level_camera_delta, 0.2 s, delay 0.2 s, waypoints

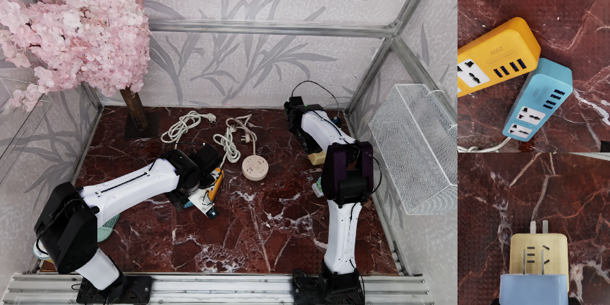R 341 750 562, 59 78 19, 25 4 -97, 41. L -101 733 363, -7 95 29, -74 15 -65, 92. Camera 854, 2 82 57, 100 -2 0

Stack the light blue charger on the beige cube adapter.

R505509498497500495487 L500501500500501501501
